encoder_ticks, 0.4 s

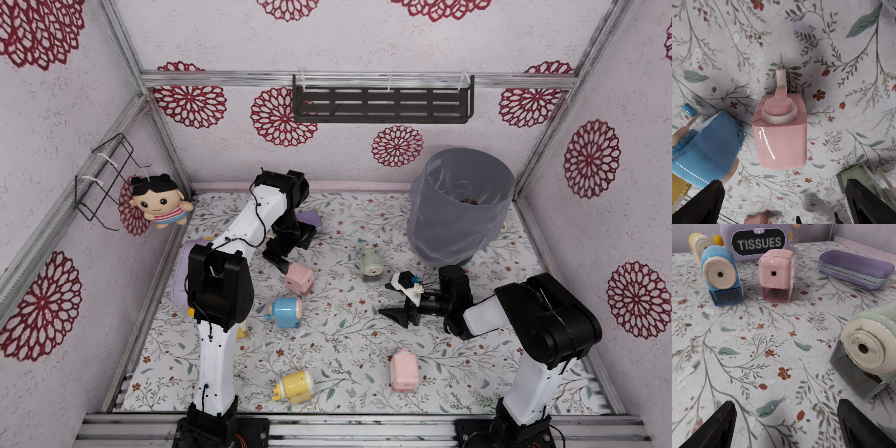R joints 18 106 30 44 -49 -25, 308 -73 53, 30 89 -35, 95 -32 1, 74. L joints -17 124 118 -86 6 -75, 383 169 134, -6 -8 -100, 84 -54 0, 85. Camera -131 59 879, 65 0 -76, 0 -100 0
2247,3253,2385,2545,1491,1762,74,1849,3460,3389,1065,2112,1196,85

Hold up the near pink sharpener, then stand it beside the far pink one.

2253,3299,2395,2558,1457,1748,75,1852,3460,3386,1065,2108,1199,86
